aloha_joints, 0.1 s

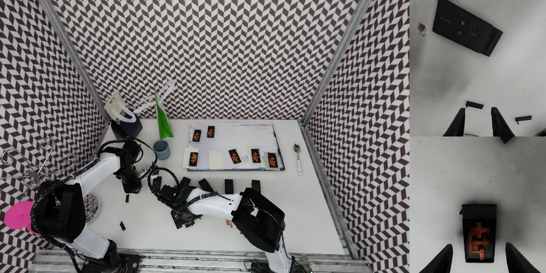R joints 65 113 78 -47 5 34, 176 44 26, 12 8 -99, 51 -86 -1, 59. L joints -8 92 62 -60 -1 53, 271 272 68, 0 1 -100, -87 -50 0, 32. Camera -102 -61 881, 64 5 -77, 6 -100 -2
[-0.133, 1.599, 1.090, -1.048, -0.014, 0.920, 0.34, 1.136, 1.973, 1.354, -0.815, 0.082, 0.595, 0.63]

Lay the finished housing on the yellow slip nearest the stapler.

[-0.133, 1.599, 1.090, -1.048, -0.014, 0.920, 0.34, 1.136, 2.005, 1.359, -0.818, 0.080, 0.596, 0.64]
